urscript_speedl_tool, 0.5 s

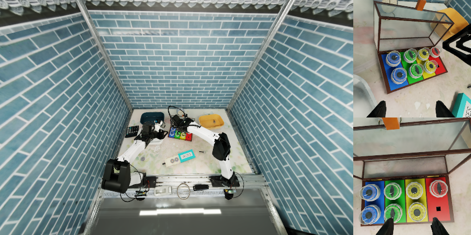R 64 743 492, 11 83 55, 97 2 -23, 44. L -94 732 445, 64 53 56, 77 -39 -51, 55. Camera 891, 1 77 63, 100 -1 0

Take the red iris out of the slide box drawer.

speedl(in_tool([0.082, 0.122, 0.015, 0.01, -0.07, -0.02]), a=5) # right
rq_move(135) # right
speedl(in_tool([-0.108, 0.062, -0.001, 0.17, -0.41, 0.06]), a=5) # left
rq_move(156) # left
